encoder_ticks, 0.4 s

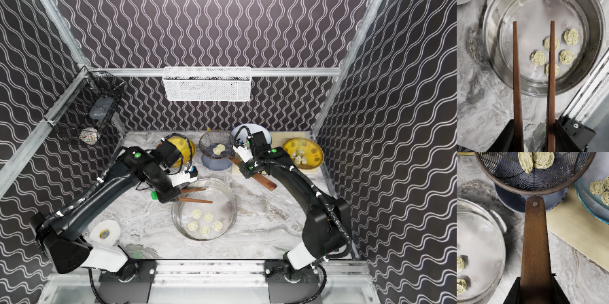R joints 23 90 77 -47 -7 -13, 354 -135 188, 41 31 -86, 60 -80 0, 27. L joints -37 84 87 -83 5 25, 212 127 228, 9 -17 -98, -88 -47 0, 40. Camera -124 -68 892, 63 0 -78, 0 -100 0
2306,3066,2921,1508,1970,1900,27,1627,3000,3036,1103,2103,2328,40

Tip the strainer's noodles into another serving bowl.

2307,3068,2920,1526,1965,1902,0,1627,3000,3036,1103,2103,2328,37
